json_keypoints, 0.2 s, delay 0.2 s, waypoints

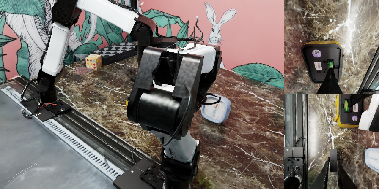R 147 -191 108, 8 41 -91, 100 1 10, 19. L 207 -15 74, 0 -5 -100, -100 -2 1, 0. Camera -406 -567 579, 62 59 -51, 69 -73 0
{"right": {"points": [136.8, -239.9, 216.7, 127.1, -190.9, 105.9, 165.9, -190.4, 109.6]}, "left": {"points": [207.4, -8.9, 194.2, 196.9, -15.6, 74.5, 216.9, -15.3, 74.4]}}

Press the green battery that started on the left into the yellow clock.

{"right": {"points": [136.0, -239.1, 216.9, 127.5, -190.5, 105.9, 164.5, -189.8, 109.6]}, "left": {"points": [208.8, -5.4, 179.9, 196.9, -11.5, 60.1, 218.9, -10.8, 59.9]}}
